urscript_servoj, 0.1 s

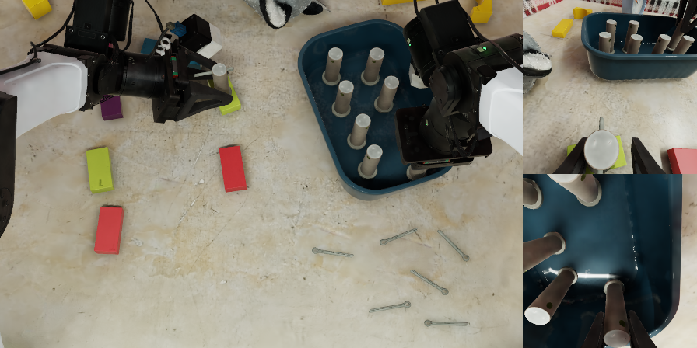R joints 18 102 73 -57 2 12, 324 -204 73, 8 0 -100, 10 -100 1, 20. L joints -13 127 78 -7 57 47, 435 60 50, 11 -89 -45, -98 -16 8, 37. Camera -2 0 853, 36 0 -93, 0 -100 0
servoj([0.3145, 1.7754, 1.2707, -0.9887, 0.0265, 0.2023]) # right
rq_move(199) # right
servoj([-0.2250, 2.2146, 1.3565, -0.1239, 0.9964, 0.8197]) # left
rq_move(149) # left

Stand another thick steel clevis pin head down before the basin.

servoj([0.3154, 1.7290, 1.4728, -1.2273, 0.0144, 0.1228]) # right
rq_move(255) # right
servoj([-0.1615, 2.0065, 1.3280, -0.2803, 1.0302, 0.7954]) # left
rq_move(148) # left
